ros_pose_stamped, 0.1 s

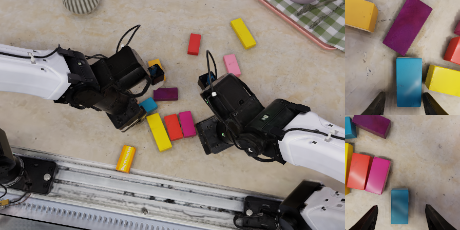R 165 -122 51, 34 25 -91, 59 -81 0, 65. L 187 70 18, 24 -25 -94, -72 -70 0, 50. Camera -111 -66 717, 40 6 -92, 17 -99 1
right_pose: {position: {x: 0.1652, y: -0.1219, z: 0.0512}, orientation: {x: -0.928, y: -0.304, z: -0.205, w: 0.069}}
right_gripper: {position: 0.0647}
left_pose: {position: {x: 0.1870, y: 0.0700, z: 0.0179}, orientation: {x: 0.907, y: -0.383, z: 0.161, w: 0.070}}
left_gripper: {position: 0.0496}

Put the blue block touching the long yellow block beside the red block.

right_pose: {position: {x: 0.1585, y: -0.1221, z: 0.0392}, orientation: {x: -0.930, y: -0.307, z: -0.189, w: 0.074}}
right_gripper: {position: 0.0661}
left_pose: {position: {x: 0.1870, y: 0.0699, z: 0.0179}, orientation: {x: 0.907, y: -0.383, z: 0.161, w: 0.070}}
left_gripper: {position: 0.0486}
